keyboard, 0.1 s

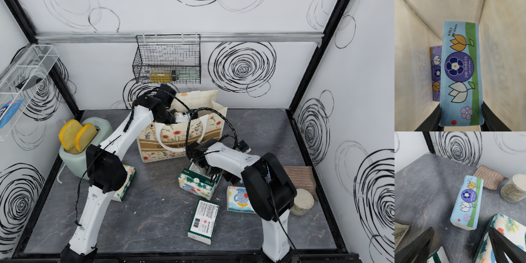R 167 753 463, 72 57 39, 48 0 -88, 84. L -64 727 615, 43 87 26, 19 19 -96, 48. Camera 879, 0 77 64, 100 -1 0

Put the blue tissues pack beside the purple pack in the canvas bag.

L> r1 x6
